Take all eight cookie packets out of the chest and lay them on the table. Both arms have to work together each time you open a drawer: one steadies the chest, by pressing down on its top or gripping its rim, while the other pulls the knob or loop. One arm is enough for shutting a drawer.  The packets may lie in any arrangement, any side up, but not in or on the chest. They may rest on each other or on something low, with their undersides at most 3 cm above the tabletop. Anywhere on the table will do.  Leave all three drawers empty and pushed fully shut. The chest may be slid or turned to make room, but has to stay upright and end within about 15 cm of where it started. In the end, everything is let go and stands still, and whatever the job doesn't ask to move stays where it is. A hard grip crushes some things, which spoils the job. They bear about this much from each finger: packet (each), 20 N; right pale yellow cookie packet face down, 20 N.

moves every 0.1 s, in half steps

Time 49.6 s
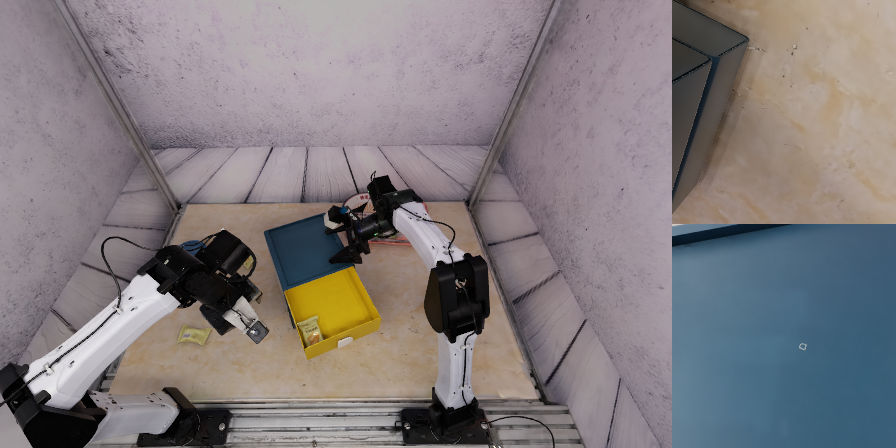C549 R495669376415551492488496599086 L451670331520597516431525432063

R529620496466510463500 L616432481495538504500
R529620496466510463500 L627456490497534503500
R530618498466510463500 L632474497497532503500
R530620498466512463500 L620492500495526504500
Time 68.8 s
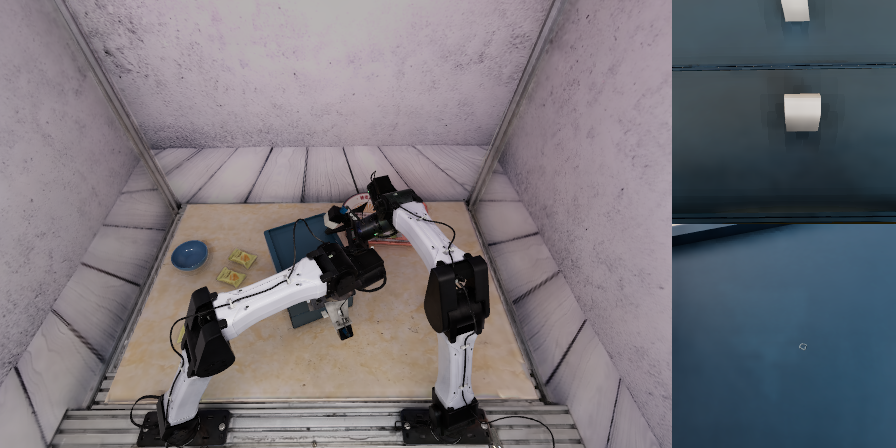C549 R495669376415551492488496599086 L492684351481588544407499462063

R530620498466512463500 L485488511505500502500
R530620498466510463500 L485488511505500502500
R530618498466510463500 L487486510506498499500
R530618498466510463500 L487486510506498499500
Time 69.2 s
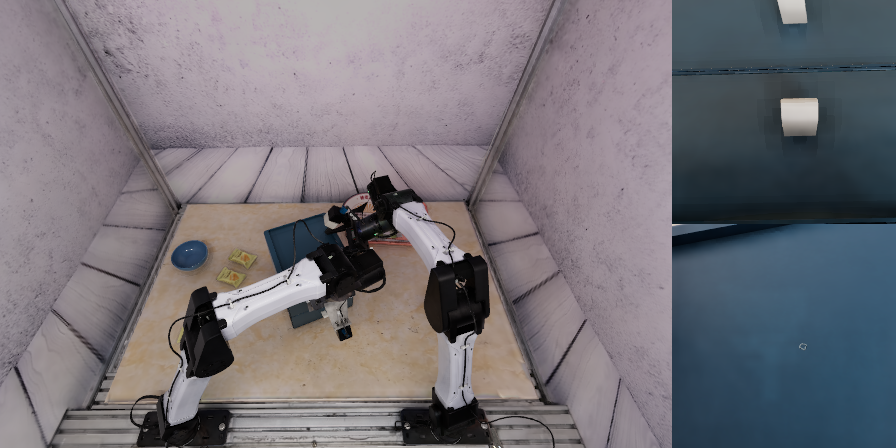C549 R495669376415551492488496599086 L492684351482588544407499463063

R530620498466510463500 L489484509504498500500
R530618498466510463500 L494486496505496502495
R530620498466512463500 L499486483507494501495
R530620498466510463500 L513490475510496498495
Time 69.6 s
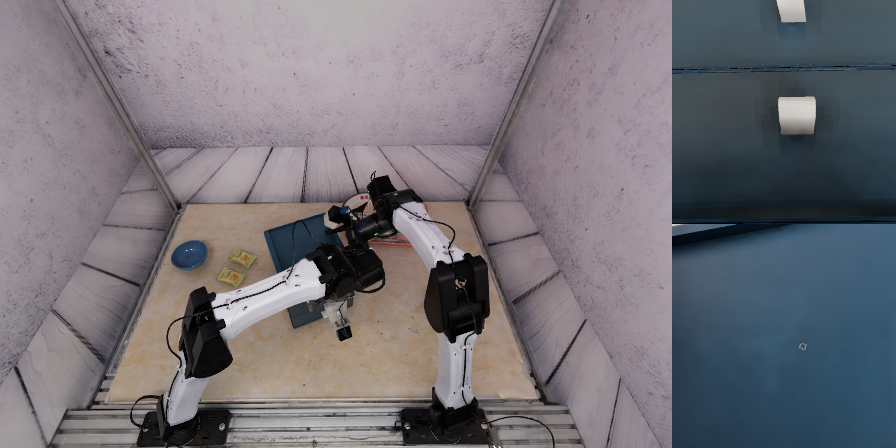C549 R495669376415551492488496599086 L491684351481587545407500462058

R530620498466510463500 L529498466515496494495
R529620496466510463500 L532526468516498493495
R529620496466510463500 L536556473518500492495
R530620498466510463500 L529574476511504495495
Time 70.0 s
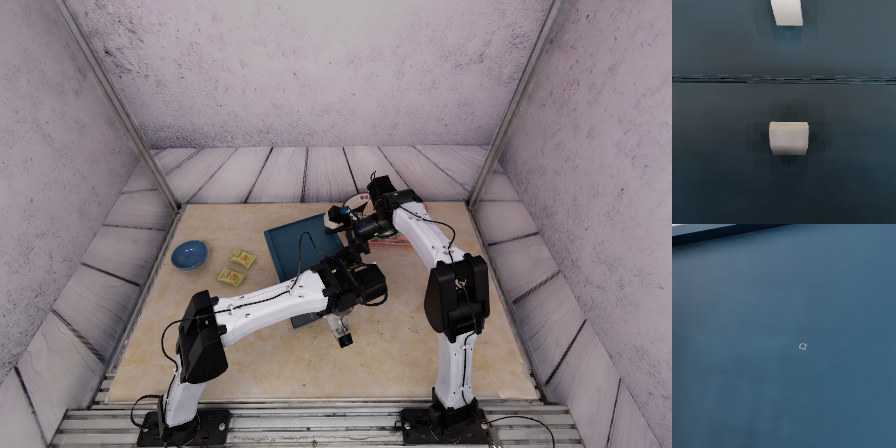C549 R495669376415551492488496599086 L491688349478583552408500460052

R530620498466510463500 L523578483507504497500
R529620496466510463500 L517556495502504495500
R529620496466510463500 L513538501499504494500
R529620496466510463500 L512524501498504495500
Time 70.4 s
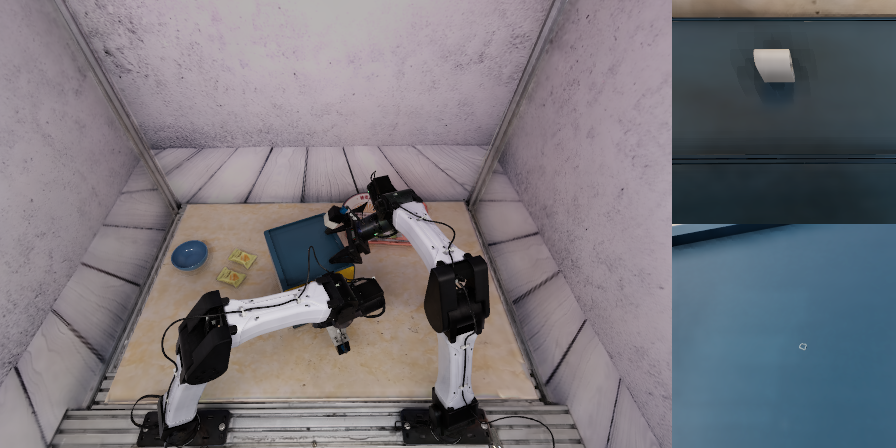C549 R495669376415551492488496599086 L490697350476581554408500460050

R530620498466512463500 L503518501495504498500
R529618496466510463500 L505512496495504498500
R530620498466510463500 L507508495
R529618496466510463500 L506506493
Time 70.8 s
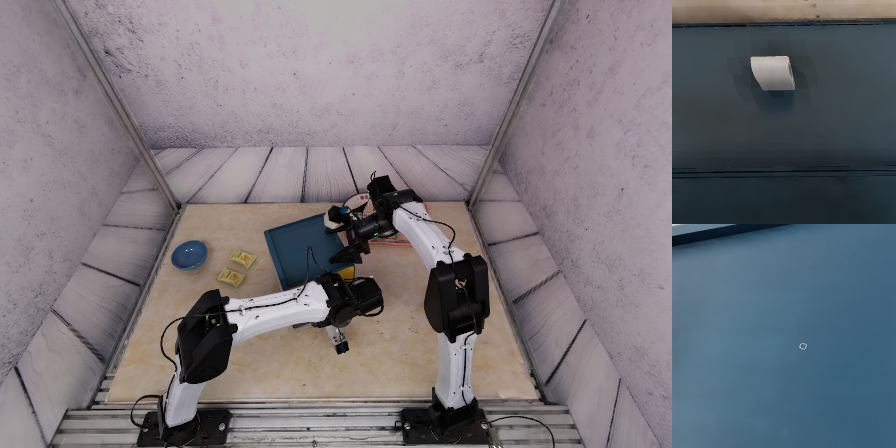C549 R495669376415551492488496599086 L489698350477581554408499462050

R529618496466510463500 L506506493
R530618498466510463500 L506506493
R530618498466510463500 L506506493
R529618496466510463500 L506506493
R529618496466510463500 L506506493
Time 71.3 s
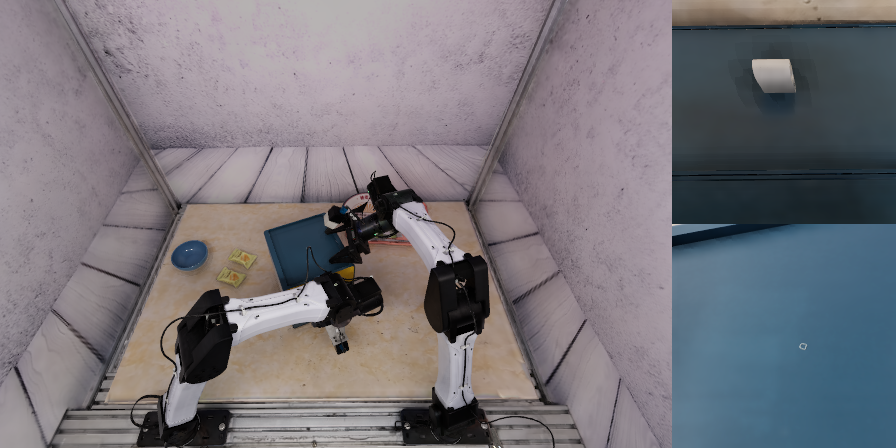C549 R495669376415551492488496599086 L490699350477581554408499462050

R529620496466510463500 L504504494
R529620496466510463500 L504504494
R529620496466510463500 L504502494497502499494
R530620498466510463500 L504502494497502499494
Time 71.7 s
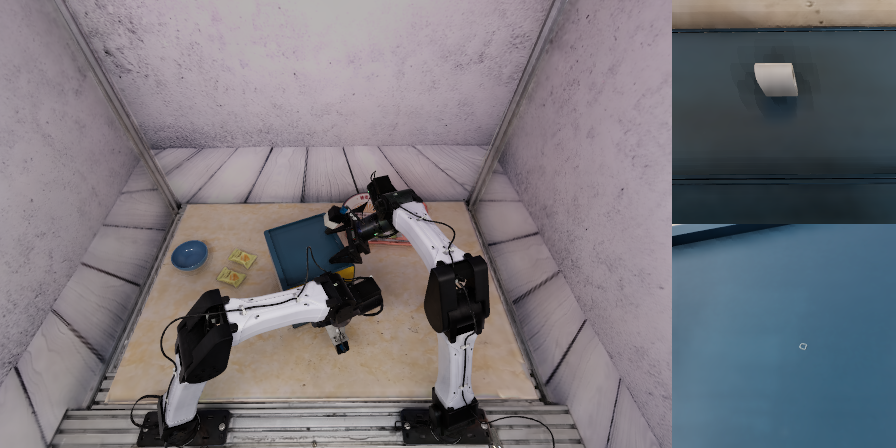C549 R495669376415551492488496599086 L490699350478582553408500461046

R529618496466510463500 L504502494498502501489
R529620496466510463500 L502502495498502501489
R529620496466510463500 L502500495498502501489
R529620496466510463500 L502500495498500501489
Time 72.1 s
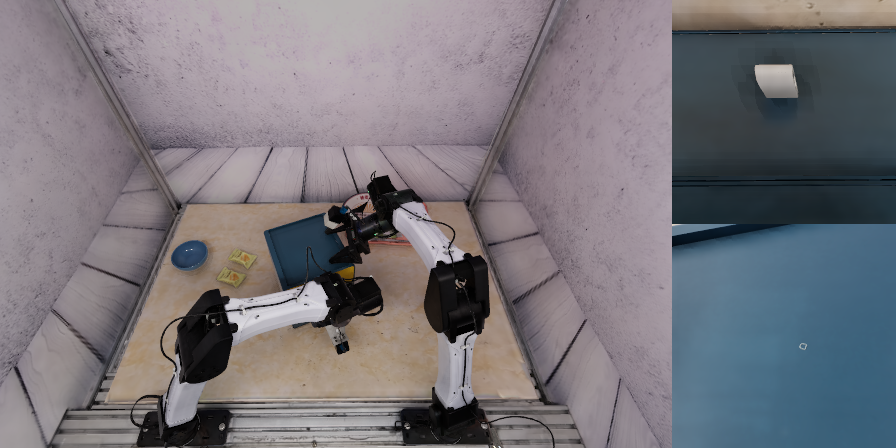C549 R495669376415551492488496599086 L490699350478582553408500461030

R529620496466510463500 L502500495498500501489
R530620498466510463500 L503500497498500501489
R529618496466510463500 L501500497500500500489
R529618496466510463500 L502500499500500500490
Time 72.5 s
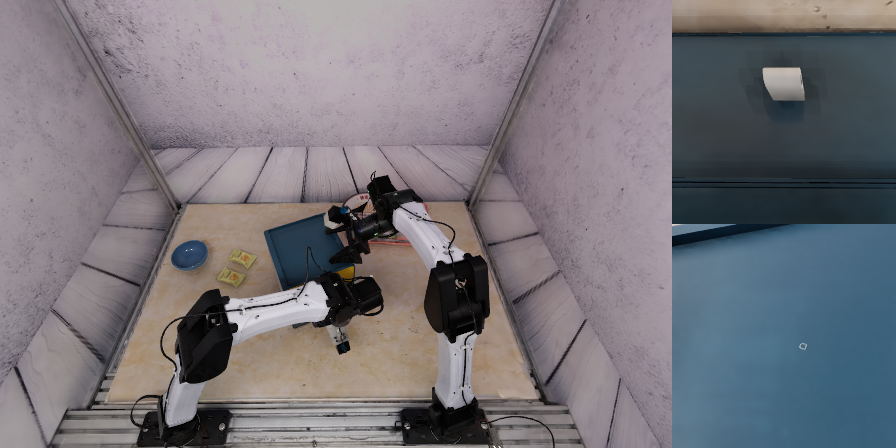C549 R495669376415551492488496599086 L490699350479582553408501461015

R530620498466510463500 L497500497499500503492
R529620496466510463500 L495500498499500503494
R529620496466510463500 L495500498499500503495
R529618496466510463500 L495500498499500503495
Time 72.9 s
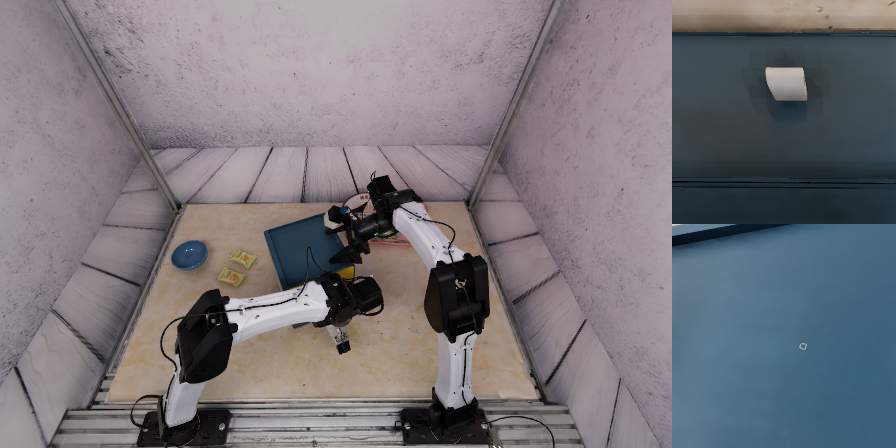C549 R495669376415551492488496599086 L491699350479582553408501461014

R530620498466510463500 L495500498499500503504
R529620496466510463500 L495500498
R529620496466510463500 L495500498
R529620496466510463500 L495500498
R530620498466510463500 L495500498
R529620496466510463500 L495500498
R529620496466510463500 L495498498
R529618496466510463500 L495500498
R529620496466510463500 L497500477498498505500
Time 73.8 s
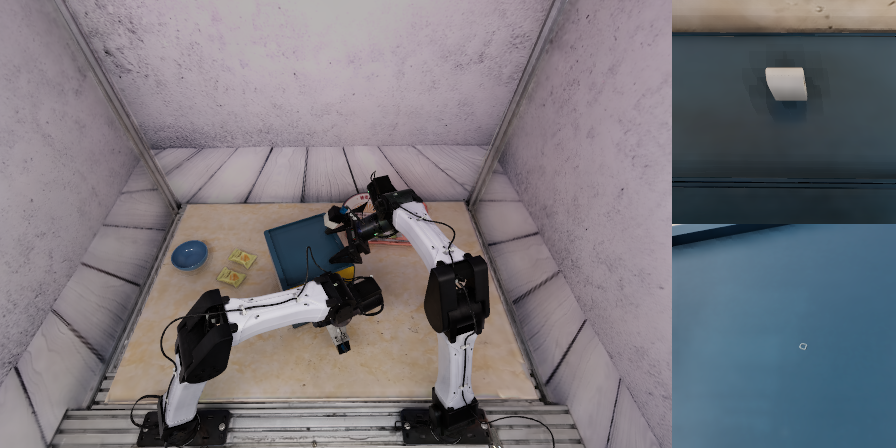C549 R494669376415551492488496599086 L490699350479582553408501461014

R529620496466510463500 L497500458497496508500
R530618498466510463500 L508500429497494508500
R530620498468512462500 L517498409499494507500
R530620500468512462500 L522498401500494509500
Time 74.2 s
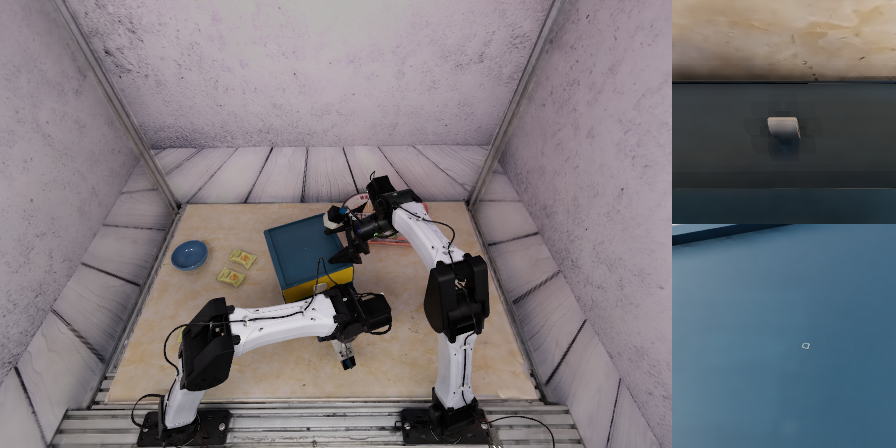C549 R494669375415551491488497599086 L494699339478583552408500462014

R532620499468512462500 L524498400501494508500
R532620499468512462500 L525498404501494508500
R532620499468510462500 L527498407503494507500
R532620499468512462500 L529500417502494505500
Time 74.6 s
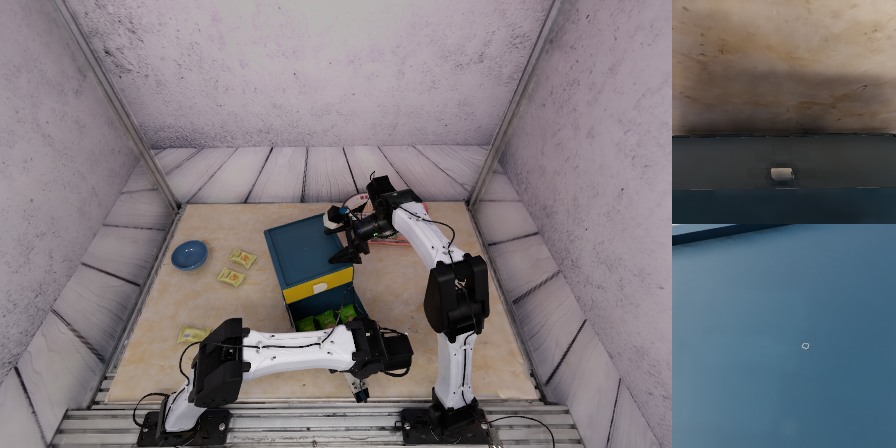C549 R494669376415551491488496599086 L501699322477583551408499461014

R532620499468512462500 L529500426503496503500
R532620499468512462500 L527502447504498500500
R532620499466512463500 L528502464504500498500
R532620499468512462500 L521502482
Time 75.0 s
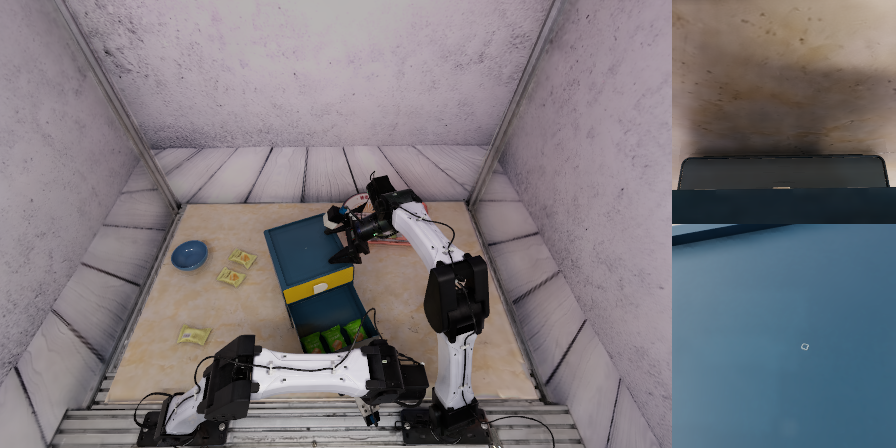C549 R494669376415551491488496599086 L505699313477583551408499461014

R532620499468512462500 L515504495
R531620497466512463500 L512504501
R531620497466510463500 L510504502
R531620497466510463500 L510504502
R531620497468512462500 L510504502
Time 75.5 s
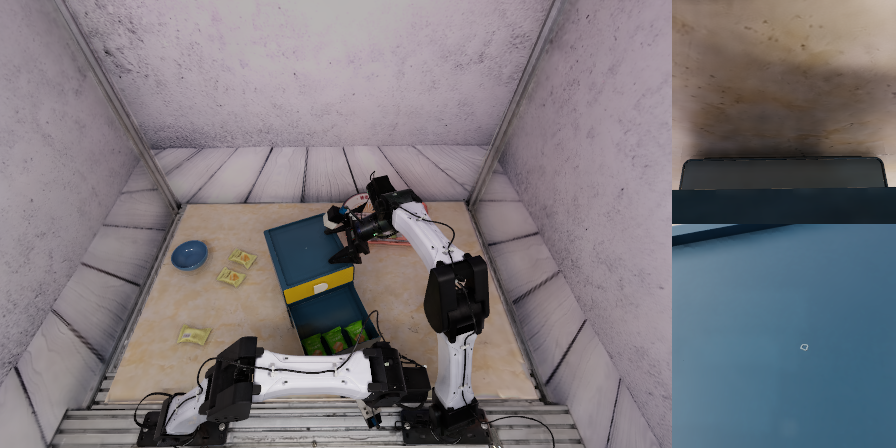C549 R494669376415551491488496599086 L505699312477583551408499461014

R531618497466512463500 L510504502
R532618499466512463500 L508504503
R531618497466512463500 L508502503
R531620497466512463500 L506504504504502498540
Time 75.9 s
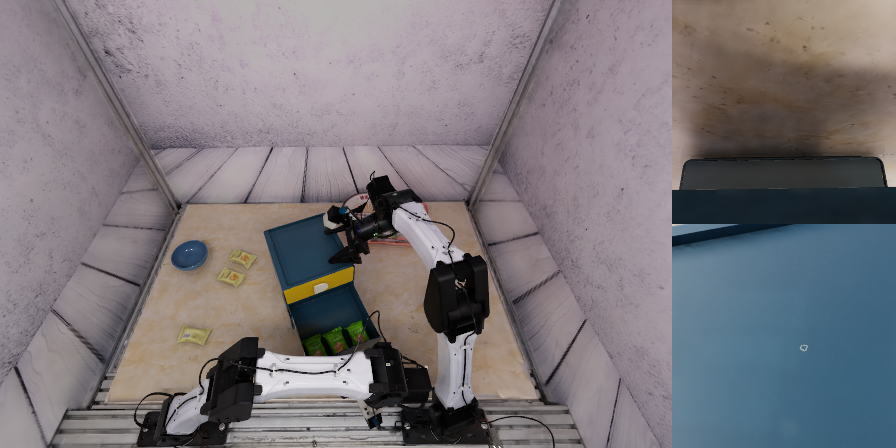C549 R494669376415552491488496599086 L506699312477582552408498461021

R531620497466512463500 L506502504504502498540
R531620497466512463500 L507506501501500497534
R531620497466512463500 L507508501499500498511
R531618497466512463500 L507508501498498496506
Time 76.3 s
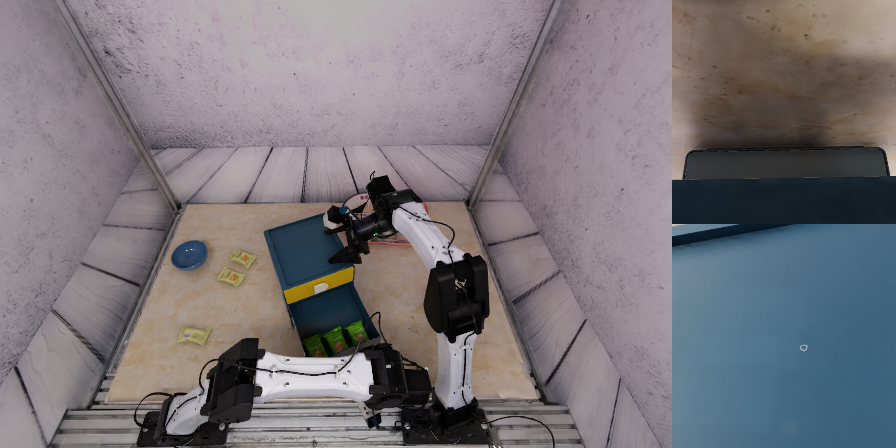C549 R494669376415552491488496599086 L506698312477581553408499462062

R531618497466512463500 L506508499
R531620497466512463500 L506508499
R531618497466512463500 L505508498
R532620499466512463500 L504508498
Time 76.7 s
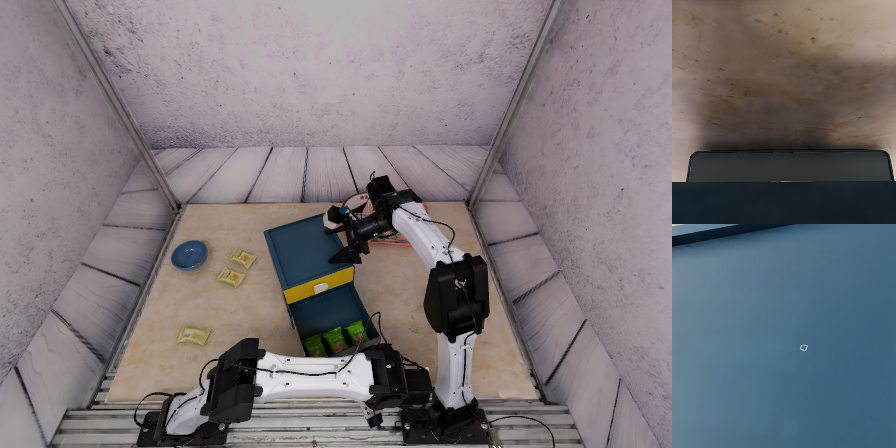C549 R494669376415552491488496599086 L506699312478581553408500462062

R531620497466512463500 L501506497
R531618497466512463500 L500494480493500499500
R531620497466512463500 L497484464488498499500
R531618497466512463500 L508452453476502484500
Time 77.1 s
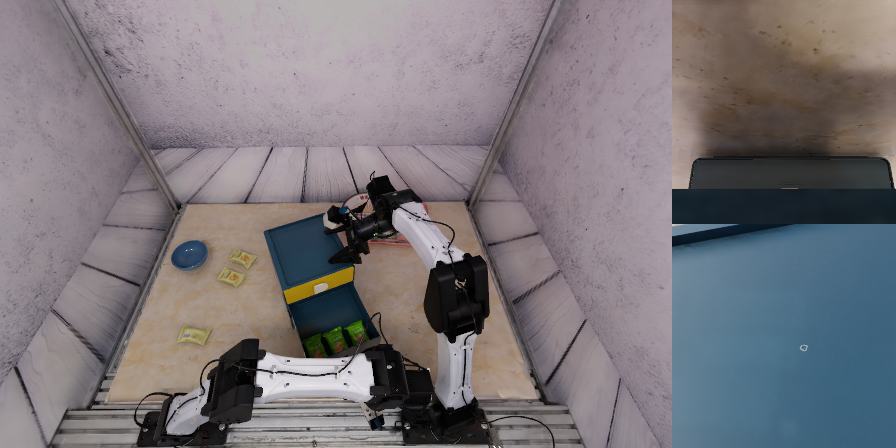C549 R494669376415552491488496599086 L507699311479583551408500462062

R531620497466512463500 L516424443467504469500
R531620497466512463500 L510388474455510448500
R531618497466512463500 L507348506446514428500
R531618497466512463500 L477354556448516422500
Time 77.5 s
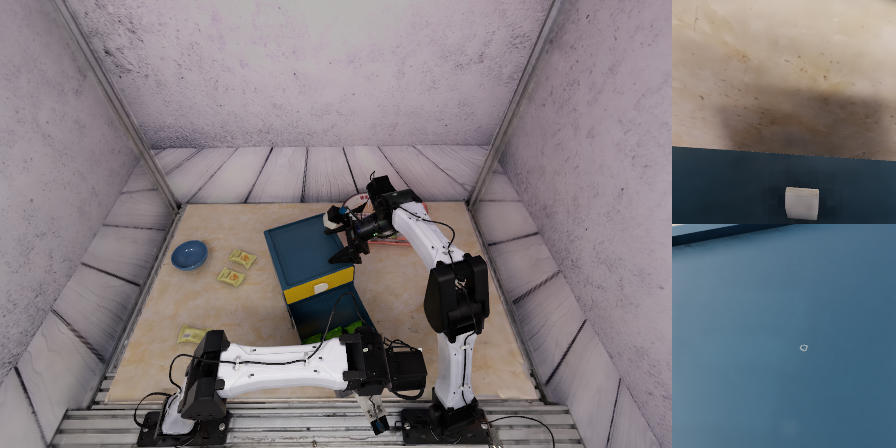C549 R494669376415552491488496599086 L508685308500594533408513462062

R531620497466512463500 L455384596454514426500
R531620497466512463500 L440438592464514448500
R531620497466512463500 L449468573471514460500
R531618497466512463500 L467480545483512472500
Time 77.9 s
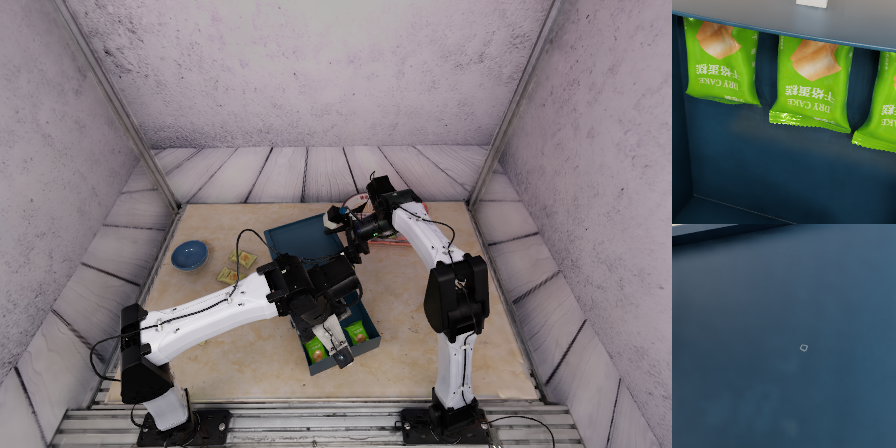C549 R494669376415552491488496599086 L494676327520596517415526455062

R531618497466512463500 L474480529491510480500
R531620497466512463500 L490474511496508482500
R531620497466512463500 L499472498500508485500
R531618497466512463500 L501474493501508487500
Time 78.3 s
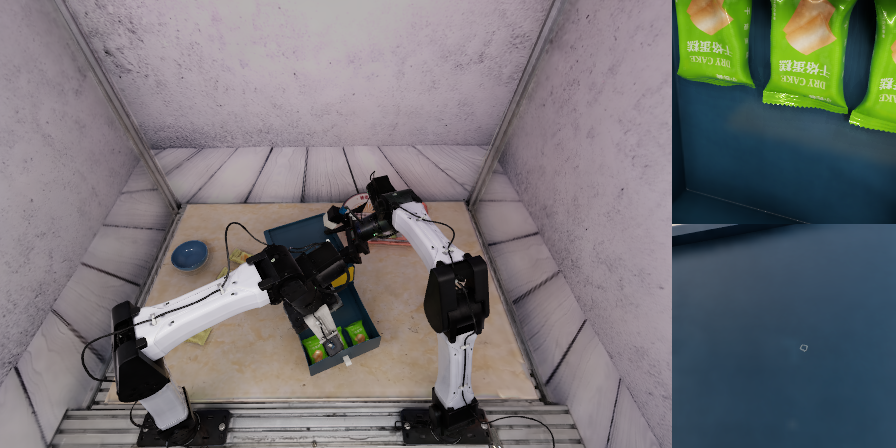C549 R494669376415552491488496599086 L492676330523596514415527456062

R531618497466512463500 L502476490501506487500
R532620499466512463500 L502476490501504487500
R532620499466512463500 L500476491501504487500
R531618497466512463500 L502476495500504489500
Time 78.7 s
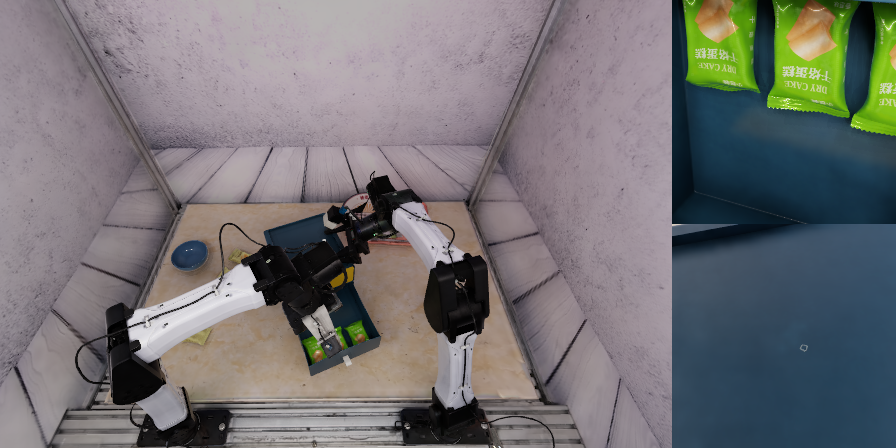C549 R494669376415552491488496599086 L492674329527595514415530457062

R531618497466512463500 L502486499501502493500
R531620497466512463500
R531620497466512463500
R531620497466512463500
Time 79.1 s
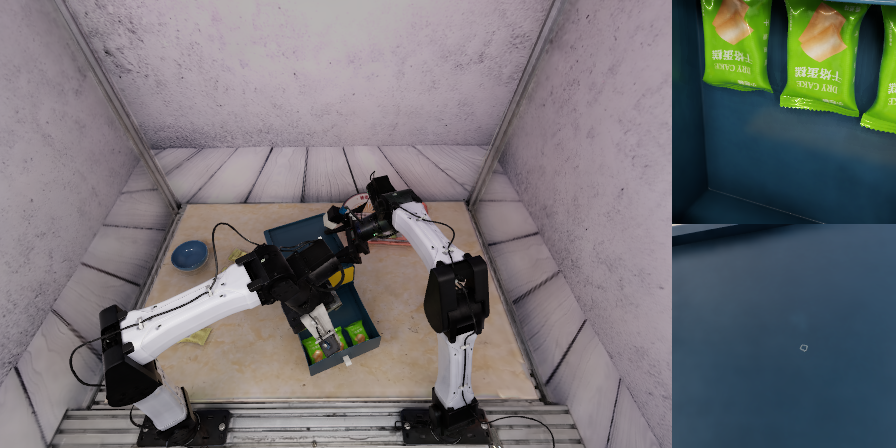C549 R494669376415552491488496599086 L492673329529595514415532458062

R531620497466512463500
R531618497466512463500
R531618497466512463500 L507520495496498506494
R531620497466512463500 L516538491493498510494
R531620497466512463500 L530568484488498518492
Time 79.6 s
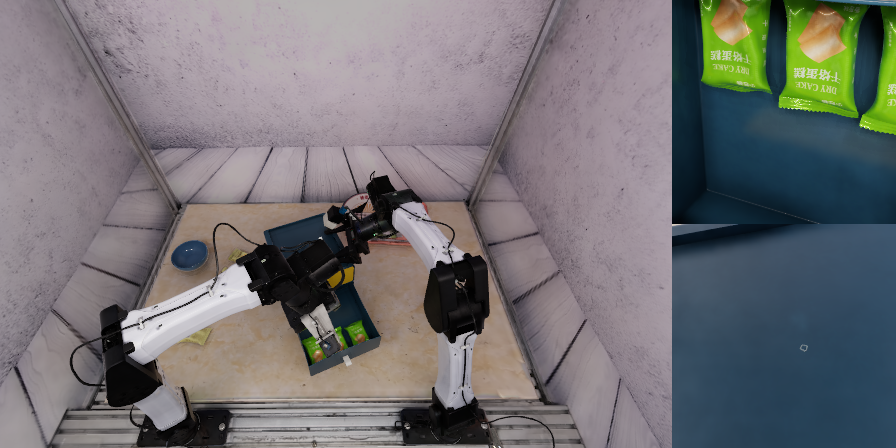C549 R494669376415552491488496599086 L492674329528595513415531458056

R531618497466512463500 L541596480483496525500
R531620497466512463500 L543610479482498528500
R531620497466512463500 L538602481483498527500
R531618497466512463500 L526582489488498523500
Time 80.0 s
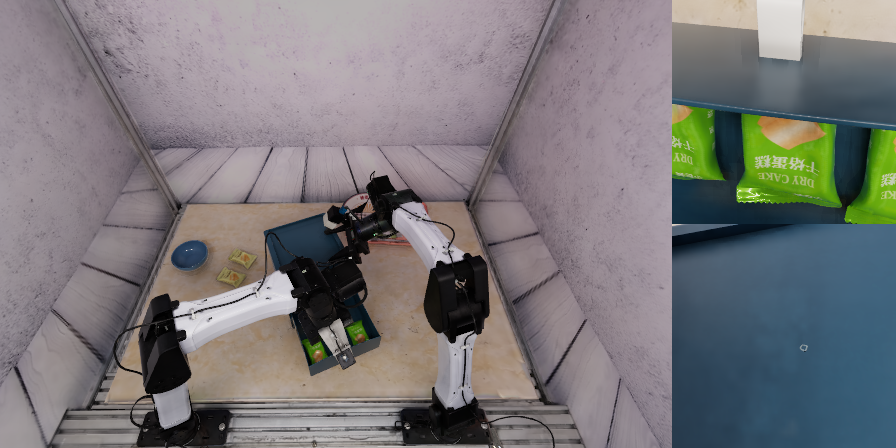C549 R494669376415552491488496599086 L497690326514599504411514456053

R531620497466512463500 L518574492489498520500
R531620497466512463500 L512562493492498517500
R532620499466512463500 L509552496493498514500
R531620497466512463500 L508542494495498513500
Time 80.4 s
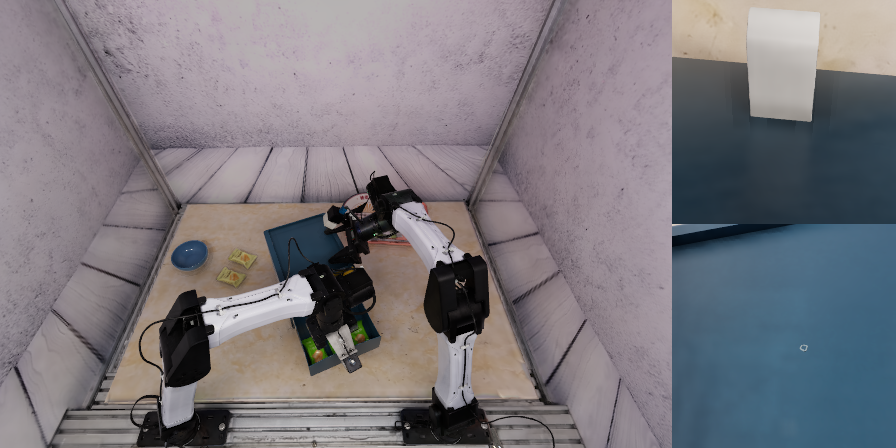C549 R494669376415552491488496599086 L498699326507600500411507455053

R531618497466512463500 L507538495495500513500
R531618497466512463500 L506536493494500511500
R531618497466512463500 L506534493494500511500
R531618497466512463500 L504526494495500509500
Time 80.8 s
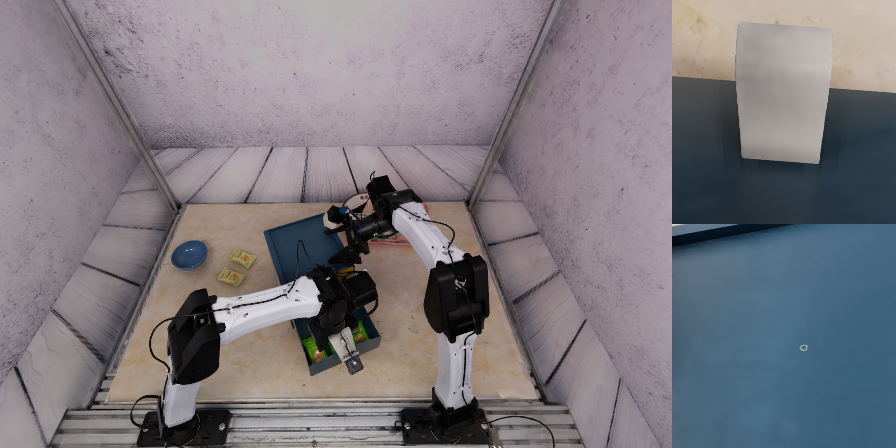C549 R494669376415552491488496599086 L499703326504600499411503455053

R531620497466512463500 L504520494497500508500
R531620497466510463500 L504514494496500506500
R531620497466512463500 L504514494498500505500
R531618497466512463500 L504512494498500505500
R531620497466512463500 L504514494498500505500
R531618497466512463500 L504512494498498505500
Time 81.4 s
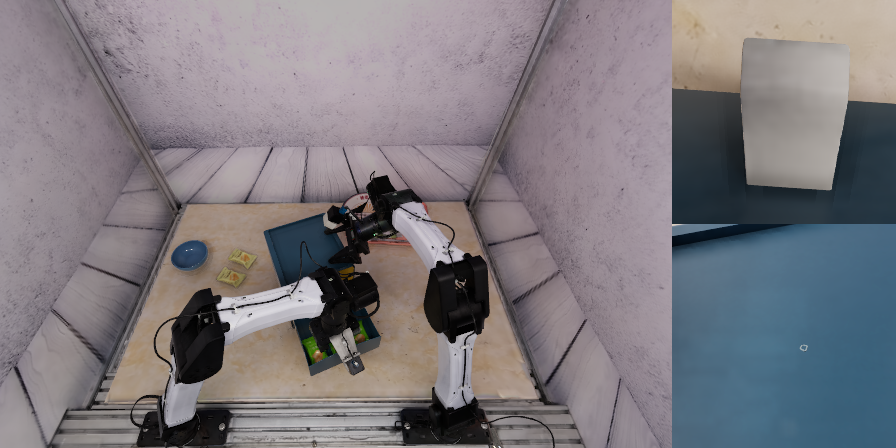C549 R494669376415552491488496599086 L499704326503600498410502456053

R531618497466512463500 L502508495
R531618497466512463500 L498502496
R531620497466512463500 L495500498
R531620497466512463500 L495500498
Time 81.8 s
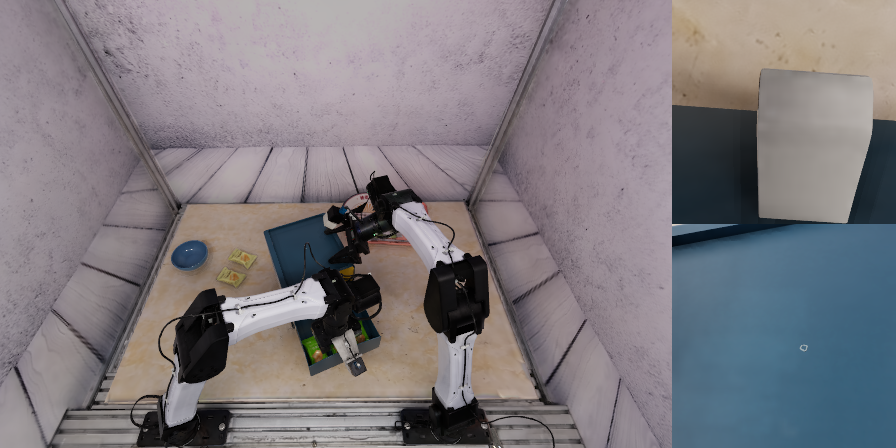C549 R494669376415552491488496599086 L500705325502600498411501455053

R531620497466512463500 L496500500
R531618497466512463500
R531618497466512463500
R531620497466512463500 L497502499501502502495
R531620497466512463500 L497502499500502500495
R531618497466512463500 L498502501500502500495
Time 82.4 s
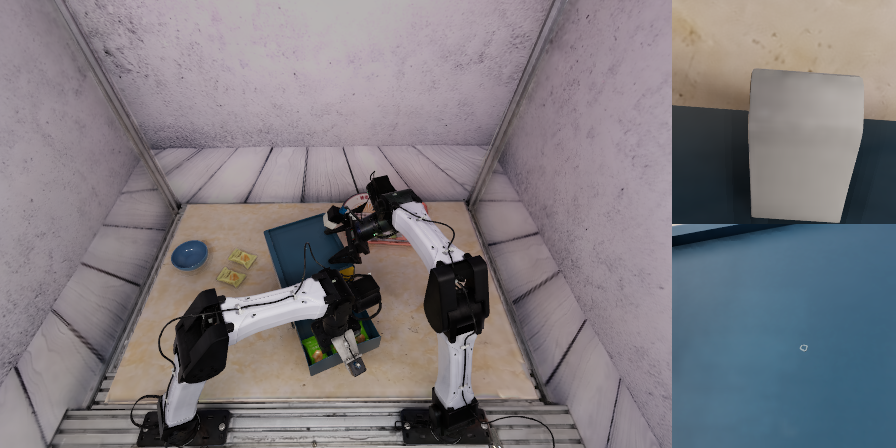C549 R494669376415552491488496599086 L499705325502600497411500455048

R531618497466512463500 L498502501500502500495
R531620497466512463500 L498502501500502500495
R531620497466512463500 L498502501500500500495
R531620497466512463500 L500502500500500500495
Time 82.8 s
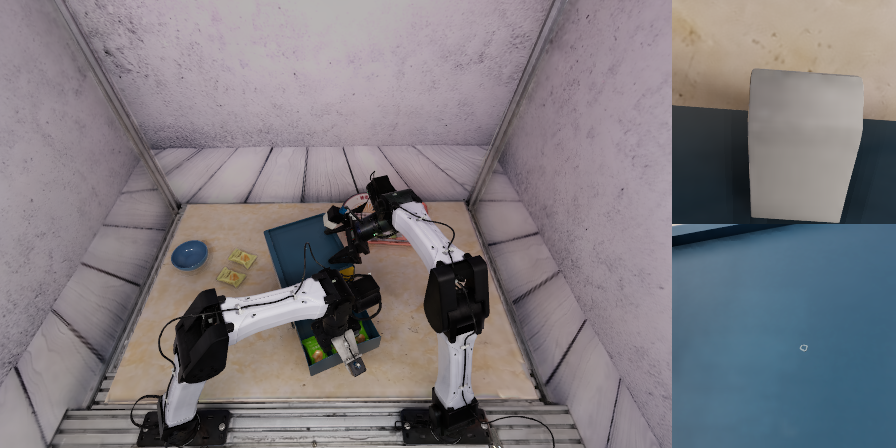C549 R494669376415552491488496599086 L499705325502600497411500455042

R531618497466512463500 L498502501500500500495
R531618497466512463500
R531620497466512463500
R531620497466512463500
R531618497466512463500 L494488511501498497500
R531620497466512463500 L490476522504494494500
R531618497466512463500 L492432526510494483500
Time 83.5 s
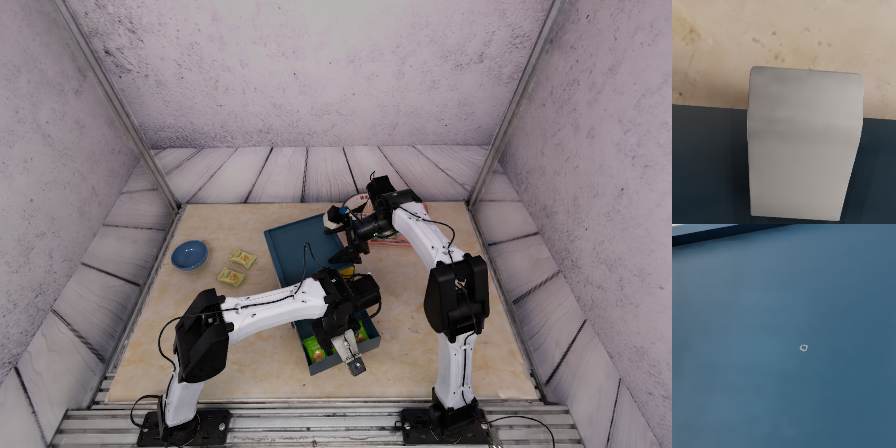C549 R494669376415552491488496599086 L499704326502600497411500454040

R531620497466512463500 L491388530518492470500
R531620497466512463500 L477348523523492459500
R531618497466512463500 L462328512526492454500
R531620497466512463500 L412378499519490468500
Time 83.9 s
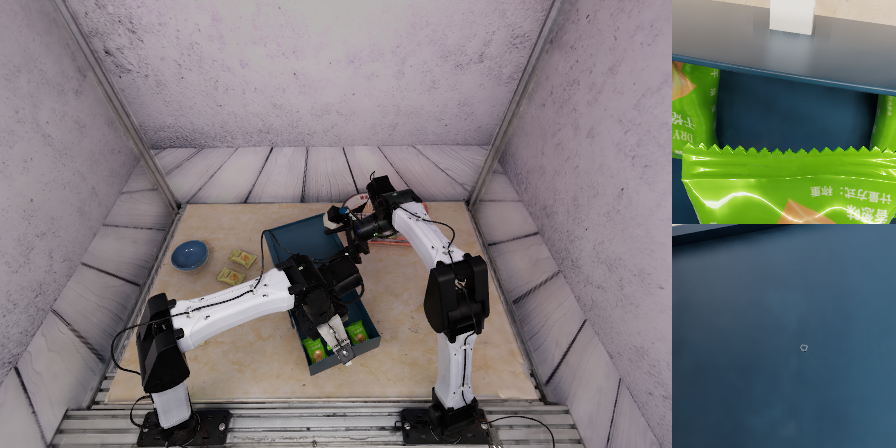C549 R494669376415552491488496599086 L494685328518598507415519451040

R532620499466512463500 L375434494511488484500
R531618497466512463500 L348482486503488497500
R531618497466512463500 L345492485500488500500
R531618497466512463500 L352492497505486496500
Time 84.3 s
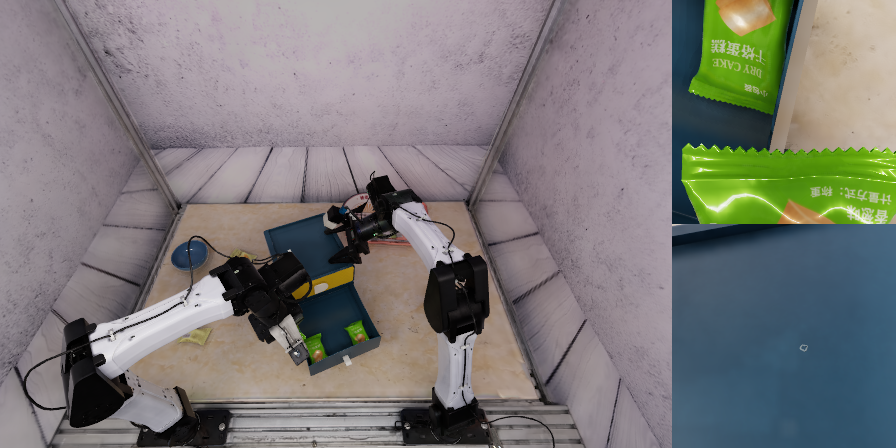C549 R494669376415552491488496599086 L468683326518598509420520444040

R531620497466512463500 L362492509508486492500
R531620497466512463500 L378516545512478493500
R531618497466512463500 L396540576513472494500
R531618497466512463500 L411564600512468497500
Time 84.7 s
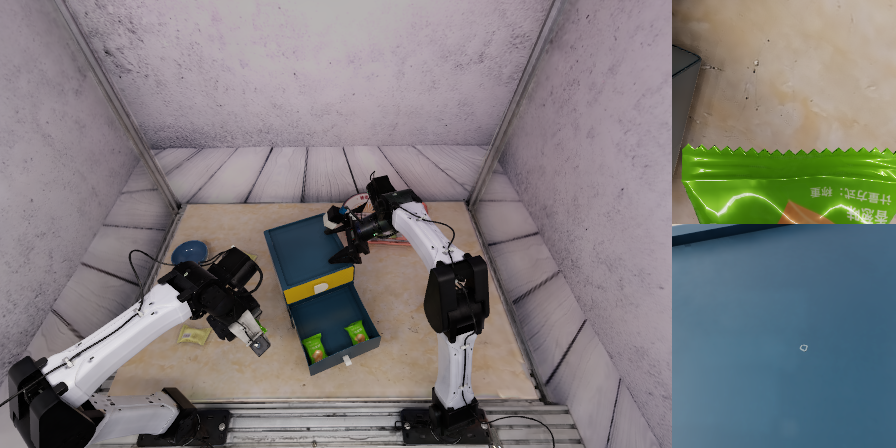C549 R494669376415552491488496599086 L445688331514598513431519431040

R531620497466512463500 L423572617514468498500
R531620497466512463500 L420576616515468500500
R531620497466512463500 L410576612513468501500
R531618497466512463500 L399574597511468504500
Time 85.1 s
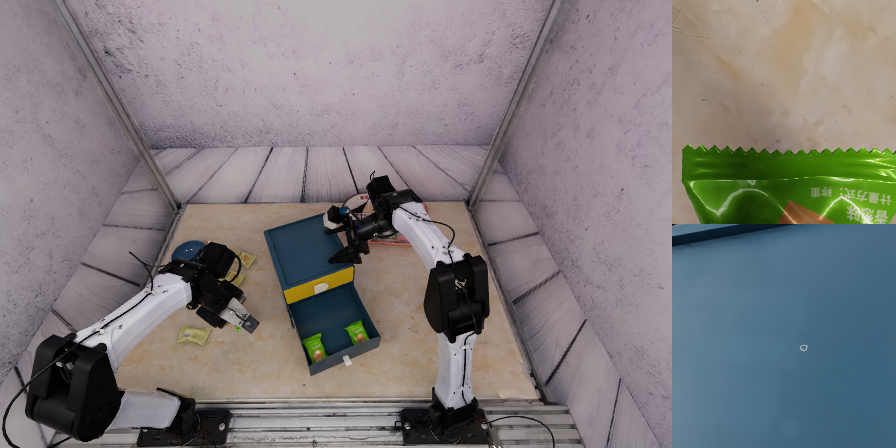C549 R494669376415552491488496599086 L429703345509599514447517417040

R531618497466512463500 L392572587507468506500
R531620497466512463500 L418576558494478507500
R531620497466512463500 L445580535483486505500
R531620497466512463500 L475566518480494504500
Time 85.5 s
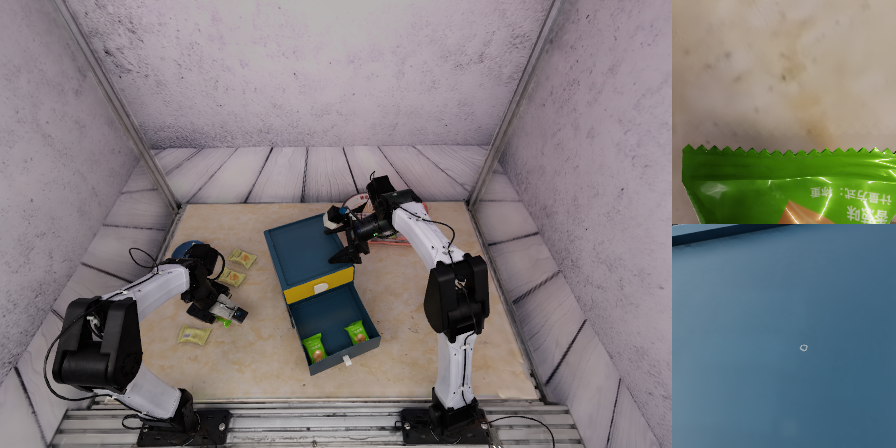C549 R494669376415552491488496599086 L416718351504600505459506409040

R531618497466512463500 L491548515484498503500
R531620497466512463500 L495520524
R531618497466512463500 L495508528501500502500
R531620497466512463500 L495498524
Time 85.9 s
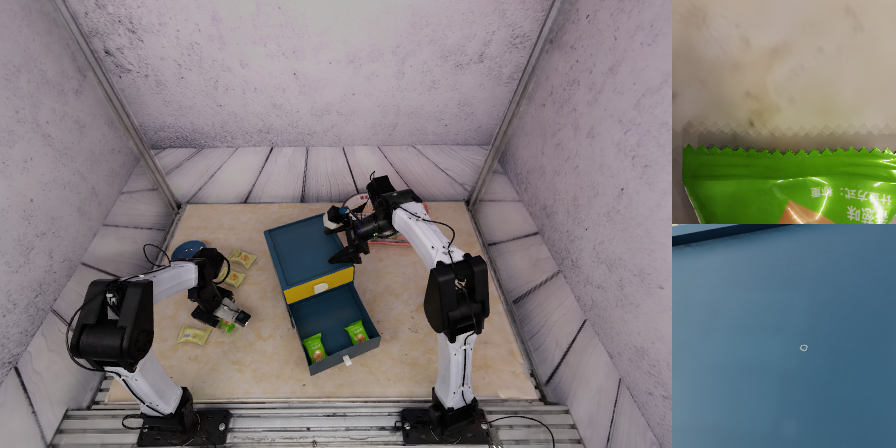C549 R494669376415552491488496599086 L415725350504600497458498409040

R531620497466512463500 L495494524
R531620497466512463500 L494490522505498502500
R531618497466510463500 L495490519505498502500
R531618497466512463500 L495492518
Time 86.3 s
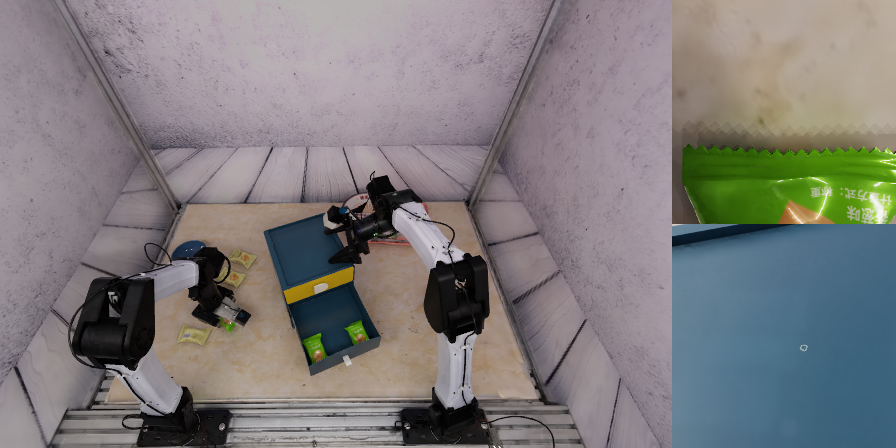C549 R494669376415552491488496599086 L415725351503600497458498409040

R531620497466512463500 L495492518
R531620497466512463500 L496492515
R531618497466512463500 L496496511
R531618497466512463500 L497498503
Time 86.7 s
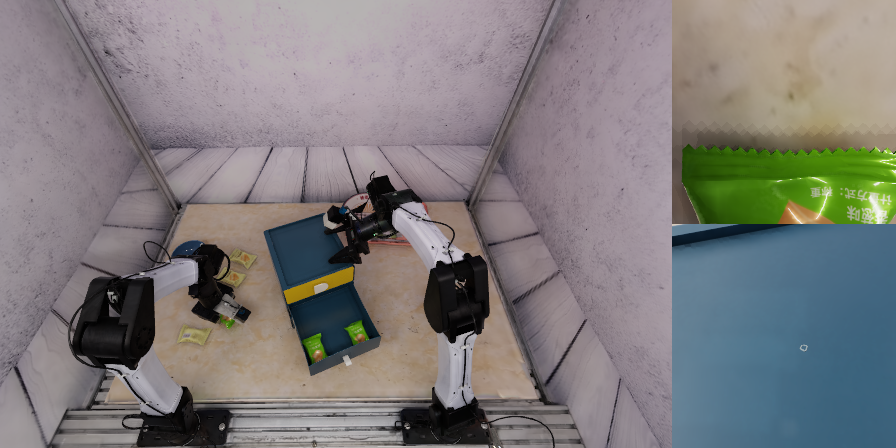C549 R494669376415552491488496599086 L415724353503600499458500409040

R531618497466512463500
R531618497466512463500
R531618497466512463500
R531618497466512463500
R531620497466512463500 L499496498502500499524
R531618497466512463500 L500492500504500498524
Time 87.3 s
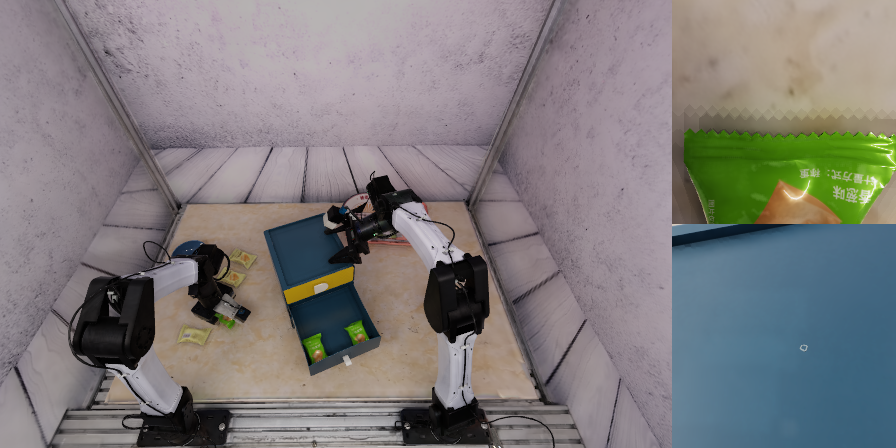C549 R494669376415552491488496599086 L415724353503600499459500409056

R531618497466512463500 L501464493513500499514
R532620499466512463500 L501438488521500497500
R531618497466512463500 L536406467524506494500
R531618497466512463500 L568390446521514493500
